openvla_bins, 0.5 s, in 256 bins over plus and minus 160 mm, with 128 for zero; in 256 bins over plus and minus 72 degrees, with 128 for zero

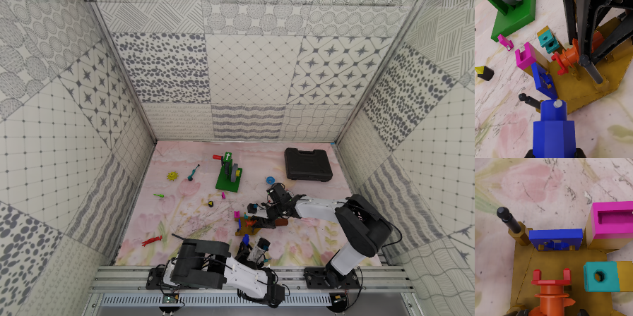R 74 288 856, -72 53 46, -7 -70 71, 29. L 31 353 769, -10 -37 92, 82 49 29, 25. Camera 888, 2 -64 -77

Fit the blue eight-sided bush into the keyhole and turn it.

128 132 133 128 128 128 0 128 128 128 128 128 128 1
